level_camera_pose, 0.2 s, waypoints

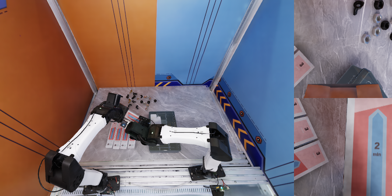R -78 655 376, -31 59 75, 45 -60 66, 94. L -165 639 456, 20 80 57, 48 -59 65, 48. Camera 847, -2 74 67, 100 3 0
R481664344469559575545440566094 L459660364520580557548441565048

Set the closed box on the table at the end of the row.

R487656340474559576560448561095 L455662365521583552556446563036
